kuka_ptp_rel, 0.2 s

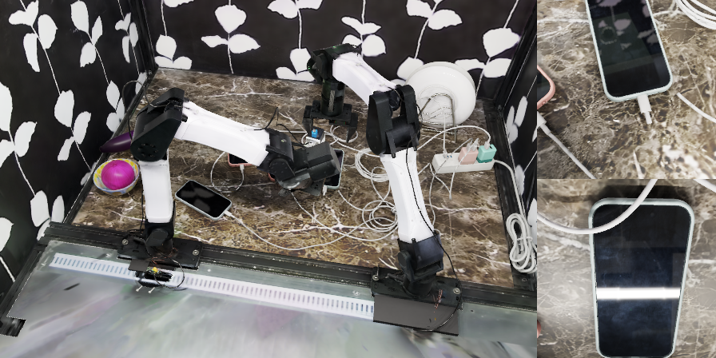R joints 33 130 124 -84 0 34, 368 -64 115, -1 0 -100, -2 -100 0, 91. L joints -77 95 66 -36 -39 -53, 187 -34 137, 68 -18 -71, -26 -97 0, 34. Camera -642 -85 1025, 67 12 -74, 17 -98 -1

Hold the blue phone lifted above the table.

R: PTP_REL {A1 -0.02, A2 -0.30, A3 -1.05, A4 1.20, A5 0.06, A6 0.07}
L: PTP_REL {A1 0.01, A2 -0.01, A3 -0.02, A4 -0.13, A5 0.09, A6 -0.11}
